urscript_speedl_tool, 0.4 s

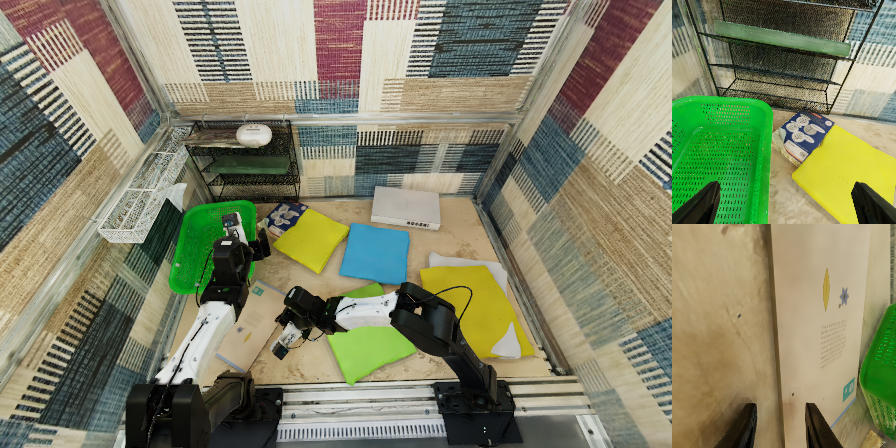R -171 866 313, -69 71 13, -63 -68 38, 35. L -260 644 491, -10 28 95, 99 -9 13, 91. Camera 890, -1 77 63, 100 1 0

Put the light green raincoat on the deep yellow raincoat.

speedl(in_tool([-0.001, 0.000, 0.000, 0.00, 0.00, 0.00]), a=5) # right
rq_move(153) # right
speedl(in_tool([0.000, 0.000, 0.000, 0.00, 0.00, 0.00]), a=5) # left
rq_move(0) # left
